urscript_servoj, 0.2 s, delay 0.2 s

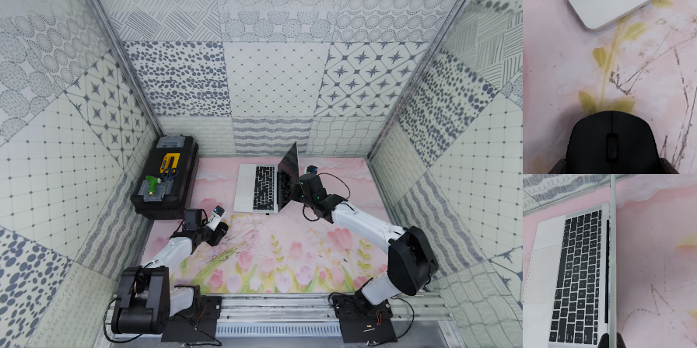R joints 32 91 64 -13 13 39, 403 -91 167, 74 22 -64, -5 -92 -38, 3. L joints -2 72 27 -12 20 28, 282 240 39, 50 -37 -78, -57 -82 2, 56. Camera -105 61 907, 63 -1 -78, -1 -100 0
servoj([0.5533, 1.5796, 1.1165, -0.2344, 0.2201, 0.6826]) # right
rq_move(246) # right
servoj([-0.0362, 1.2505, 0.4675, -0.2019, 0.3501, 0.4875]) # left
rq_move(98) # left

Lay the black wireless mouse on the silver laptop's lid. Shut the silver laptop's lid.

servoj([0.4966, 1.4921, 1.1766, -0.4043, 0.1908, 0.5537]) # right
rq_move(255) # right
servoj([-0.0440, 1.1742, 0.5579, -0.3437, 0.3431, 0.4797]) # left
rq_move(213) # left
